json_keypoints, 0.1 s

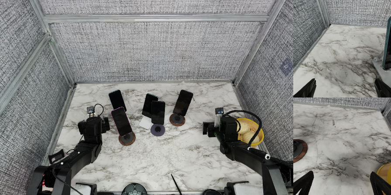R 346 -295 102, 84 -4 -55, 0 -100 7, 92. L 350 328 136, 86 30 -41, 28 -95 -9, 92. Camera -140 57 896, 64 0 -77, -1 -100 -1
{"right": {"points": [245.2, -289.8, 168.1, 345.7, -238.6, 98.6, 345.4, -350.4, 106.2]}, "left": {"points": [246.8, 292.7, 186.0, 366.0, 274.8, 131.2, 334.2, 381.7, 141.5]}}

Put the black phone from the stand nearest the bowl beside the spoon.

{"right": {"points": [217.4, -287.7, 219.8, 290.8, -227.8, 127.3, 302.3, -339.0, 132.2]}, "left": {"points": [202.4, 265.2, 218.7, 316.2, 263.8, 151.1, 270.4, 365.1, 164.5]}}
